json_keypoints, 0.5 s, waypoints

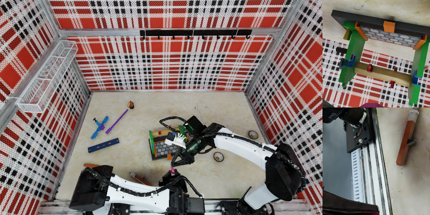R 156 7 165, -40 72 -56, 73 -12 -67, 10. L 123 11 146, 84 -8 -54, -7 97 -25, 19. Camera -121 64 886, 64 -1 -77, -1 -100 0
{"right": {"points": [203.9, -80.0, 232.9, 145.4, 8.7, 175.3, 167.3, 5.1, 155.2]}, "left": {"points": [22.8, 20.0, 211.0, 121.7, 29.9, 141.0, 124.6, -8.1, 150.8]}}

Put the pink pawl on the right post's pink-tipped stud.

{"right": {"points": [204.7, -79.6, 232.7, 148.9, 8.0, 171.6, 163.6, 5.6, 158.2]}, "left": {"points": [22.1, 20.5, 210.8, 120.3, 41.7, 137.9, 124.7, -19.2, 153.4]}}
